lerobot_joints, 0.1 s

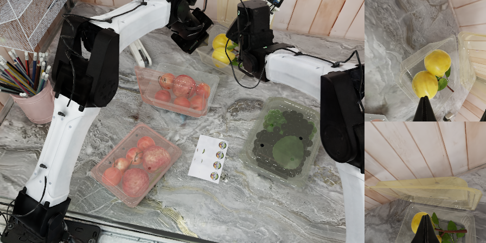R joints 31 132 99 9 25 37, 588 -40 146, 92 6 -38, -11 -90 -42, 0. L joints -19 139 123 -41 13 -69, 555 68 96, 44 -38 -81, 57 -59 58, 0. Camera -111 6 720, 53 10 -84, 19 -98 1
{"right_j1.pos": 30.9, "right_j2.pos": 131.9, "right_j3.pos": 98.7, "right_j4.pos": 9.4, "right_j5.pos": 24.5, "right_j6.pos": 37.3, "right_grip.pos": 0, "left_j1.pos": -19.4, "left_j2.pos": 138.8, "left_j3.pos": 123.1, "left_j4.pos": -40.7, "left_j5.pos": 12.7, "left_j6.pos": -68.7, "left_grip.pos": 0}

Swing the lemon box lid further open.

{"right_j1.pos": 31.1, "right_j2.pos": 130.8, "right_j3.pos": 98.3, "right_j4.pos": 9.6, "right_j5.pos": 24.5, "right_j6.pos": 37.2, "right_grip.pos": 0, "left_j1.pos": -19.2, "left_j2.pos": 139.3, "left_j3.pos": 123.0, "left_j4.pos": -40.7, "left_j5.pos": 12.6, "left_j6.pos": -68.3, "left_grip.pos": 0}
